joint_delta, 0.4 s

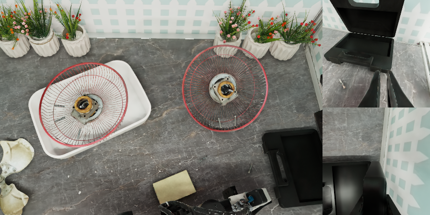R joints -19 92 79 -50 12 -30, 355 -460 183, 35 -34 -87, 8 -92 39, 28. L joints -73 132 70 58 2 0, 174 -277 109, 26 -96 -10, -97 -26 0, 8. Camera 72 1 867, 43 -3 -90, -2 -100 2

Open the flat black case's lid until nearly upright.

R381628691330289428489 L521374379441457480494
